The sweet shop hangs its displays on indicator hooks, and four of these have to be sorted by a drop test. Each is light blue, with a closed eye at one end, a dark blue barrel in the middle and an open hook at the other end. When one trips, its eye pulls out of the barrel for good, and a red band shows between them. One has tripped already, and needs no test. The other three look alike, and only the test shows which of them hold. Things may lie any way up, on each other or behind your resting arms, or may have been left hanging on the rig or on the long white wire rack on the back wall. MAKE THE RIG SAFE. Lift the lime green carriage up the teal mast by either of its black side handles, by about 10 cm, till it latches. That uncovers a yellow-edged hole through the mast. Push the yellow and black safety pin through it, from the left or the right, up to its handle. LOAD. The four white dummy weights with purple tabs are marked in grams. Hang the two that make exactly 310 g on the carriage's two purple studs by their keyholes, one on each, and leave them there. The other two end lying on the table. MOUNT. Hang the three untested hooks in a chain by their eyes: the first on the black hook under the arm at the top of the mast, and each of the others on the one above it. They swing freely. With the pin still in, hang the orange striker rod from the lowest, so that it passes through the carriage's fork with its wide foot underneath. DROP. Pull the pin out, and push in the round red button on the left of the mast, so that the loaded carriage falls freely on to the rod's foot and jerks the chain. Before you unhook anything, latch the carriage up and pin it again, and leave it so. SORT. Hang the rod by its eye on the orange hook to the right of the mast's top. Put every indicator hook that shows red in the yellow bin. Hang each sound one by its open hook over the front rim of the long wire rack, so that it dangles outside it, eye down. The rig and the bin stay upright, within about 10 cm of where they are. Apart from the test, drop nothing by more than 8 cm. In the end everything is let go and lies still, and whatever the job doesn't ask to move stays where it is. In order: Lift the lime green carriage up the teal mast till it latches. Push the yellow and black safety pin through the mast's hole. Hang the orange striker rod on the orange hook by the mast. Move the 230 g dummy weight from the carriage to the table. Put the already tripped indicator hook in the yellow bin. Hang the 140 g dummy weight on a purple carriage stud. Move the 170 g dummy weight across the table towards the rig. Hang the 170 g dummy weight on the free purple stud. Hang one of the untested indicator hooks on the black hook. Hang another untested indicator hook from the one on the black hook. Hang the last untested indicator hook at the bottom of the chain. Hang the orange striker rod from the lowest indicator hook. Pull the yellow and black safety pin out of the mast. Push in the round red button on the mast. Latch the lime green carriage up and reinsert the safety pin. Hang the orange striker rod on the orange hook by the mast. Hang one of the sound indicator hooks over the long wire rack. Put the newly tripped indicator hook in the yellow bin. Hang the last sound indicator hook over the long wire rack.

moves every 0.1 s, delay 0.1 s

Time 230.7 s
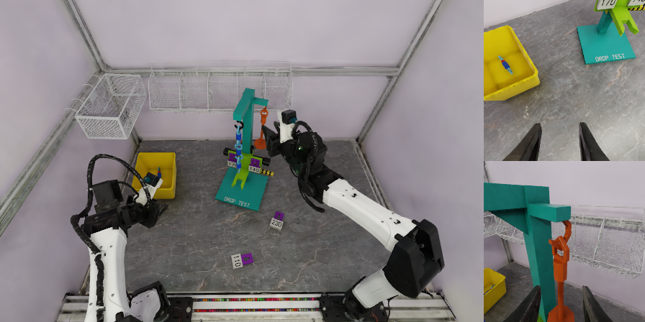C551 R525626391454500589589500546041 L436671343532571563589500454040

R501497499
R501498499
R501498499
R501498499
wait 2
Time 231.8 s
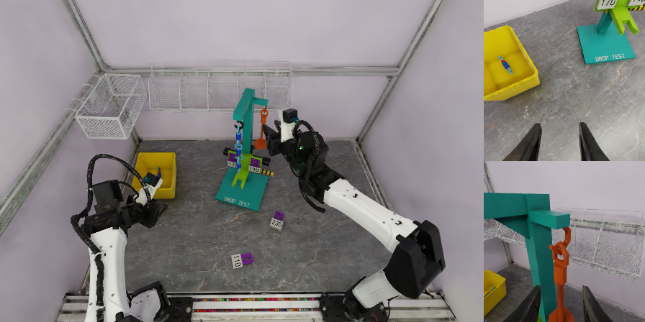C551 R525622391454496589589500546041 L436671343532571563589500454040

R491512516497499499500
R490522517495499498500
R490522517495499498500
R493520514496499498500
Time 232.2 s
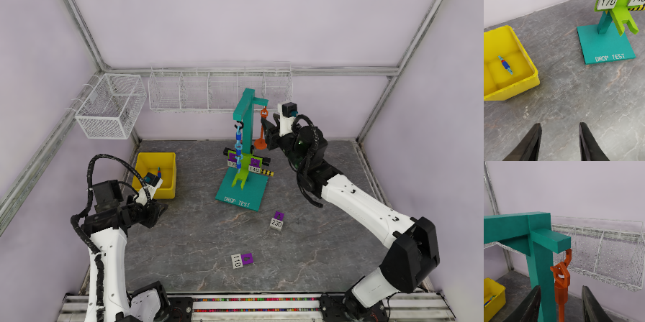C551 R523620394454494589589501546041 L436671343532571563589500454040

R493518513496499498500
R493517514496500498500
R493517516496500498500
R493519515496500498500
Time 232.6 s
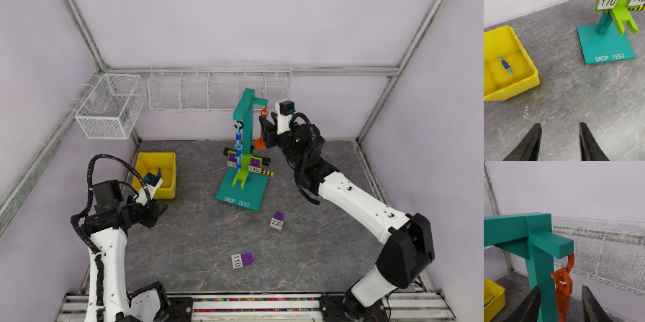C551 R522620395454494588589501546041 L436671343532571563589500454040

R495522513495500497500
R496522511495500497500
R497521510495500498500
R497521509495500498500
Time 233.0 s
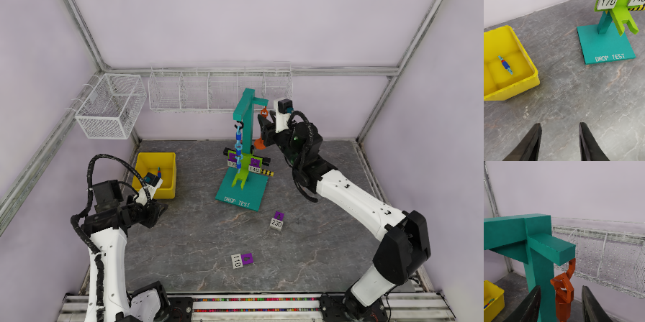C551 R521620397454494588589501546041 L436671343532571563589500454040

R497522509495500497500
R497522509495500497500
R498519508495500498500
R499513505497500498500
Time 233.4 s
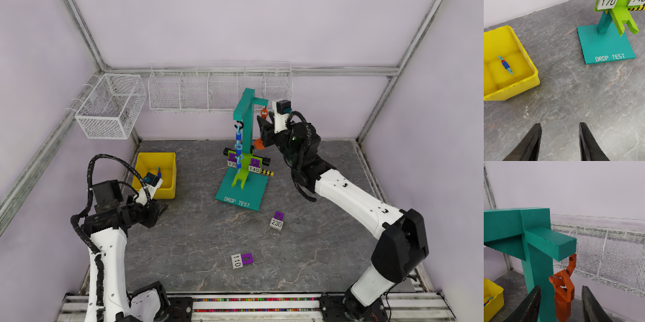C551 R520624399454497589589500546041 L436671343532571563589500454040

R500505502
hold
hold
hold
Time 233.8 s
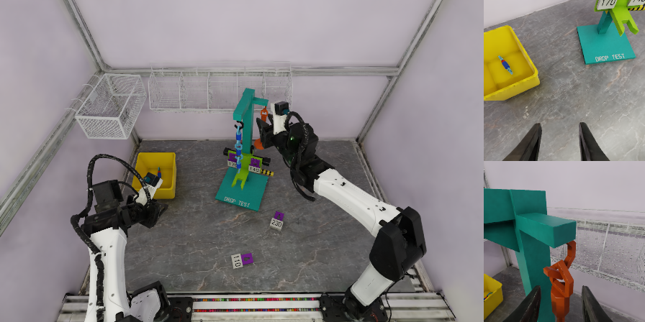C551 R520625399454499589589500546041 L436671343532571563589500454040

R500499499500500501467
R500499500500500501467
R501499500500500501483
R500499499500500500494
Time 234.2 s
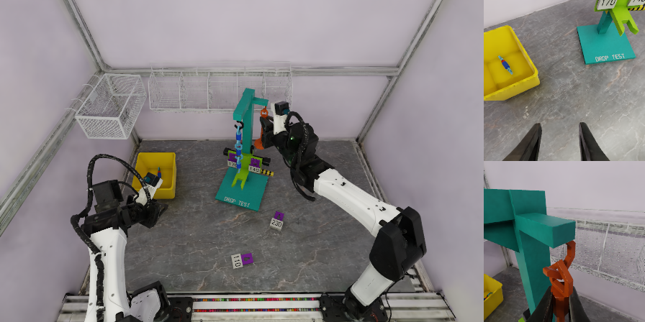C551 R520625399454499589589501546015 L436671343532571563589500454040

R500499499500500500493
R500499500500500500493
hold
hold
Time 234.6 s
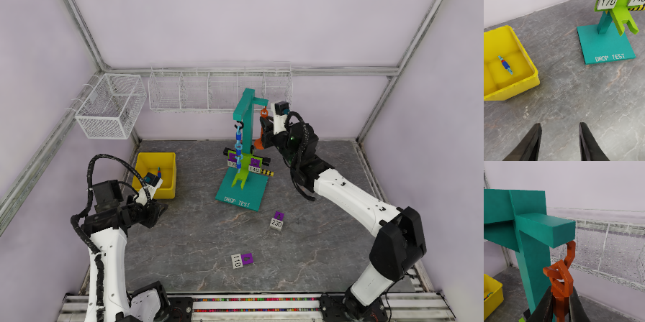C551 R520625399454499589589501546015 L436671343532571563589500454040

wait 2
R500496500
R500493500501500500490
R501489500
R501487500503500500490
R500489499
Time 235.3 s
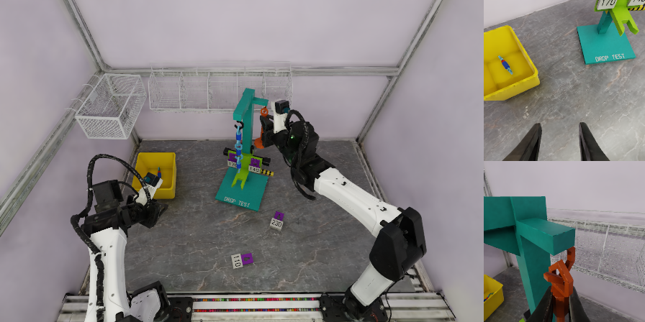C551 R520624399454499589589501546015 L436671343532571563589500454040

R498490498
R498489497
R498488496503500500490
R498488495504500501490
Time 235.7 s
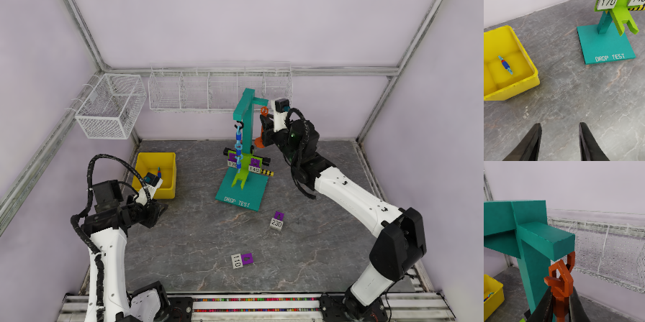C551 R520623399454500589589501546015 L436671343532571563589500454040

R499487495504500501490
R499487494504500501490
R499487493504500501490
R499486492504500501490
R499485490504500501490
R498485486504500501490
R497486483504501502490
R496487477504501502490
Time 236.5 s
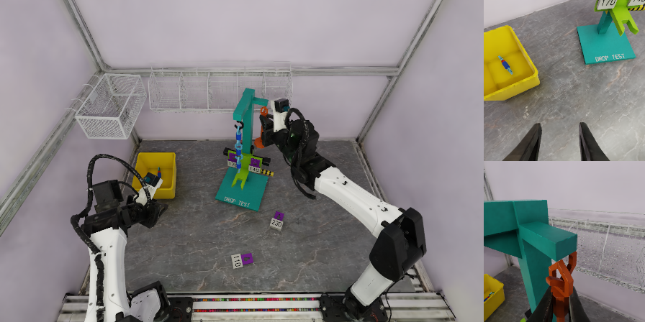C551 R520623398453500589589501547015 L436671343532571563589500454040

R497488473504501502490
R496491471504500501490
R495492472504500501490
R498492480504501501490
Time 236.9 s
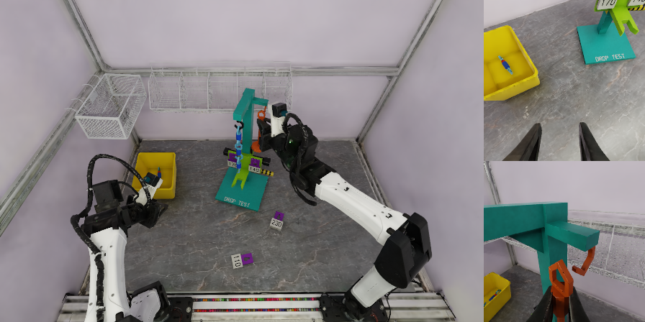C551 R517623392452500588588501548015 L436671343532571563589500454040

R501492487504501501490
R504491492504502501490
R505492493504502501490
R505492493504502501490
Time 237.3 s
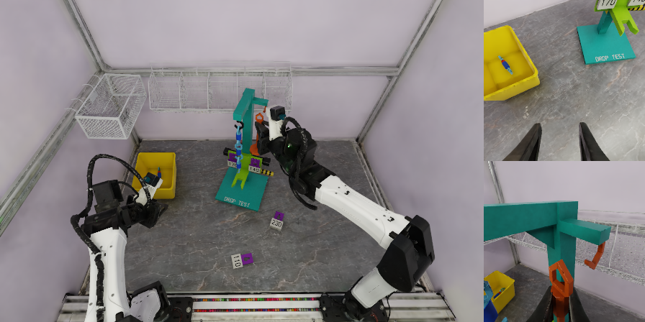C551 R516623390452500588588501548015 L436671343532571563589500454040

R504492492504502501490
R503490493503501501490
R501491495
R500495498
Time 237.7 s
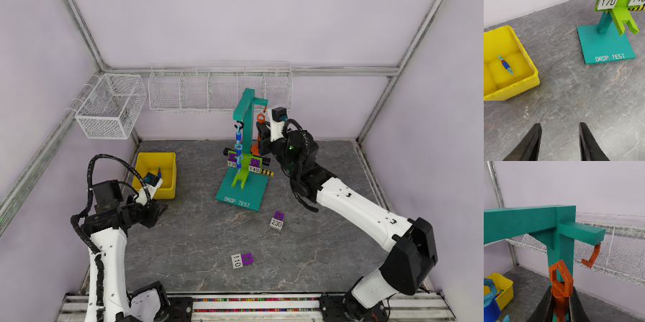C551 R517621389453497588588500547015 L436671343532571563589500455040

hold
R499503500
R499503501
R499503501
R499503501
R499503501
R499503501
R499503501
R499503501
R499503501
R502507496501501501490
R505511491502502503490
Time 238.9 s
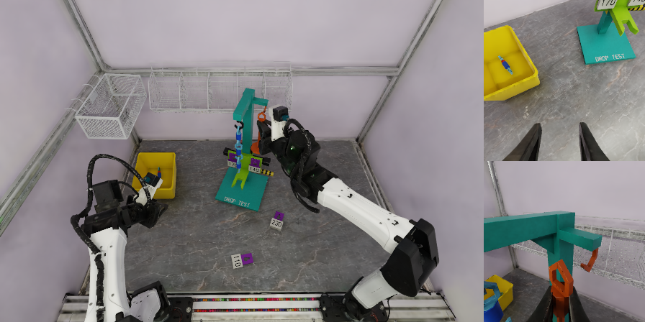C551 R517620388453496588588500547015 L436671343532571563589500455040

R506525480501503504490
R506529470502504506490
R498531460502505508490
R490531456502505510490
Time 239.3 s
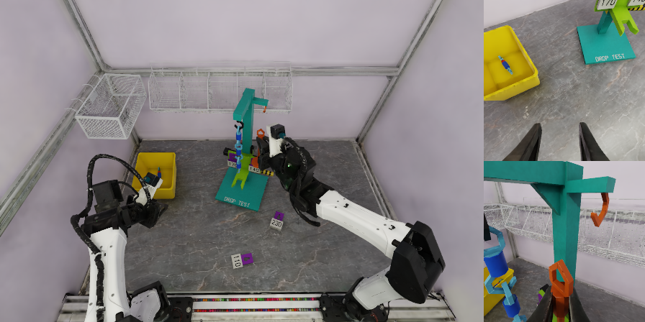C551 R517637380454500589589500546015 L436671343532571563589500455040

R479533457501505510490
R474535461500505511490
R469540473499504510490
R464553484497503508490
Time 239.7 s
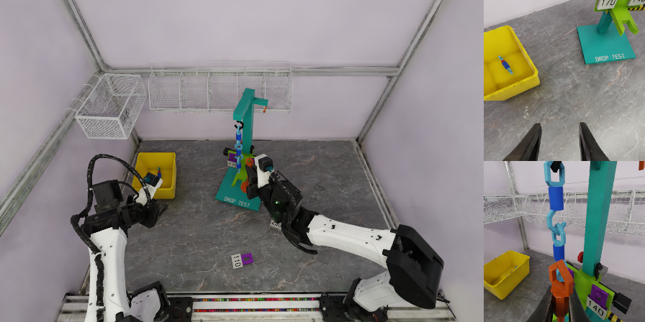C551 R507649365453500588588503547015 L436671343532571563589500455040

R471559504496502505490
R480557517496501504490
R493541527497502504490
R499527532498502504490
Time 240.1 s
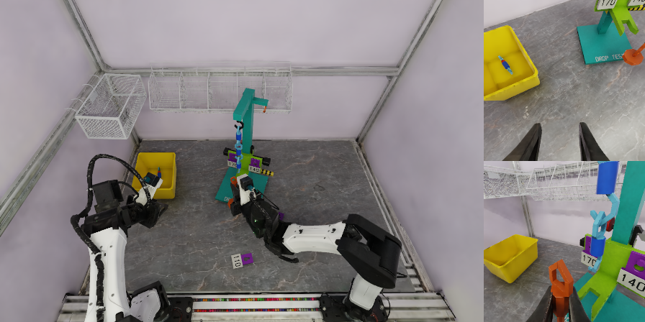C551 R496673365453507588588504547015 L436671343532571563589500455040

R504509531500502505490
R504499528501501505490
R501495517502500505490
R498496510501500504490
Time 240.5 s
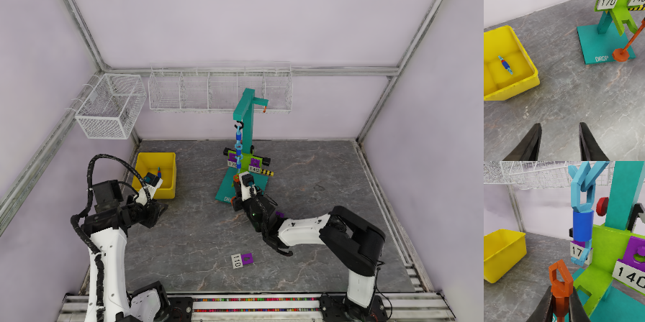C551 R499677373456507590590505544015 L436671343532571563589500455040

R496497506501499503490
R497497505500499503490
R497497505500499503490
R497498505500500503490
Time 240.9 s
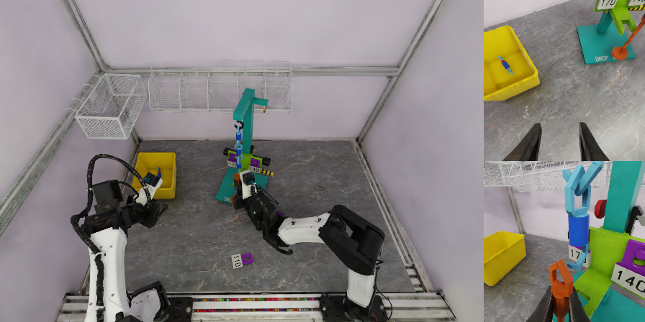C551 R499676373455507589589506544015 L436671343532571563589500455040

R498499505
R500500504
R501500502
hold
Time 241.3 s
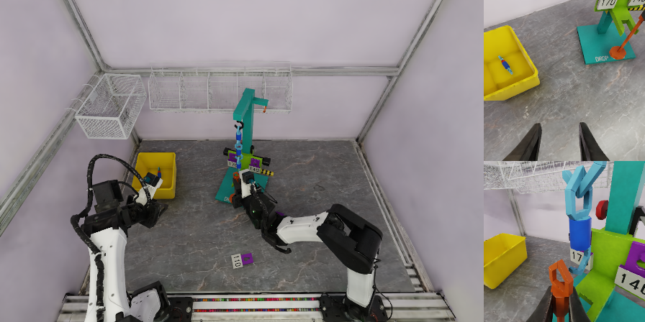C551 R498676374455506589589508544015 L436671343532571563589500455040

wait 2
R501498501
R502498501
R502498501
R502498501
R501498500
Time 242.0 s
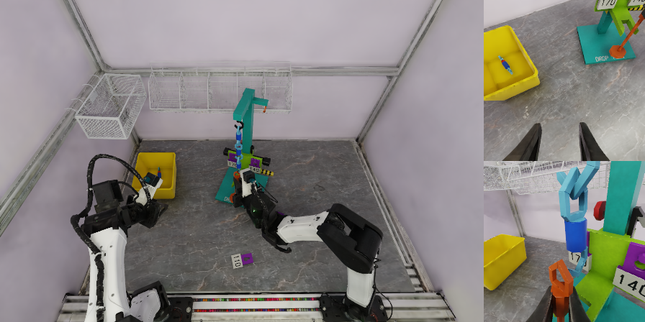C551 R498676375456506589589508544015 L436671343532571563589500455040

R501498500
R501498500
R501498500
R501498500
R501498499
R500498499
R500498499
R500498499
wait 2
R501499502
R501499504501499500490
R501499506
R502499508
R502501508
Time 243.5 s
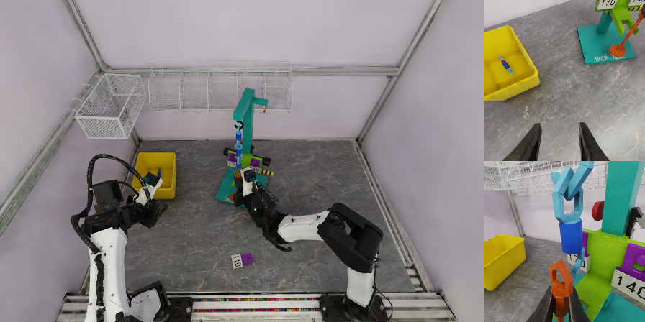C551 R499676376455505589589508544015 L436671343532571563589500455040

R501505508
R500506505
R499505504
R498506502
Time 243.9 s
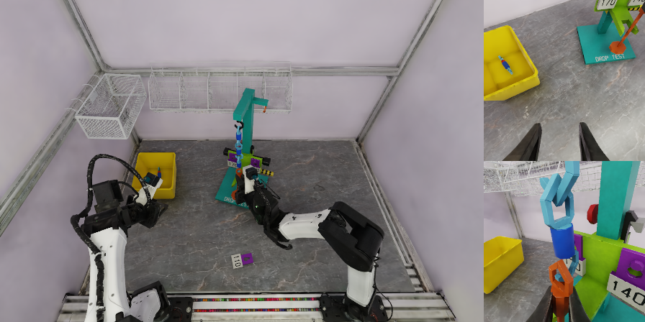C551 R500676378455505589589509544015 L436671343532571563589500455040

R498506502
R498506502
R498506502
R498506502
